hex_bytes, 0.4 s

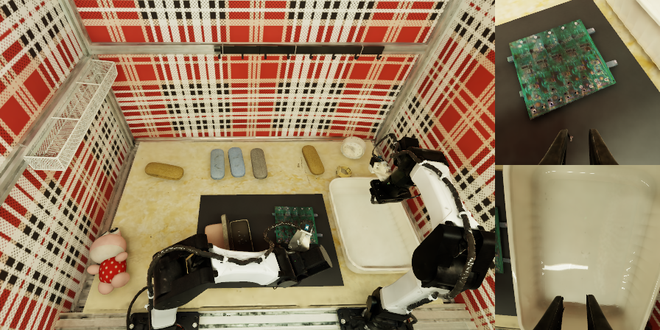R 430 720 452, -2 99 16, 99 0 12, 19. L 173 811 325, 30 71 64, 91 0 -42, 21. Camera 895, 1 77 64, 100 -1 0

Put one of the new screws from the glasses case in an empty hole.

800800800800800800C8881680A7FB7E2469825C25
